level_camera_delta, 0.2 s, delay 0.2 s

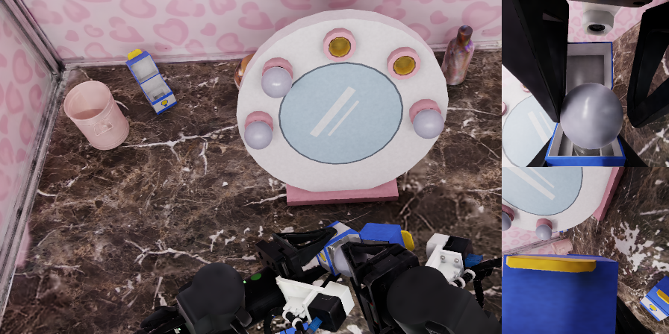R 47 660 207, -50 54 68, 20 83 -52, 51. L 20 679 236, 83 15 53, 24 77 -59, 46. Camera 856, -12 87 47, 99 13 0

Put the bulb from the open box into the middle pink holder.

R499500502500499501486 L500500499500501500498
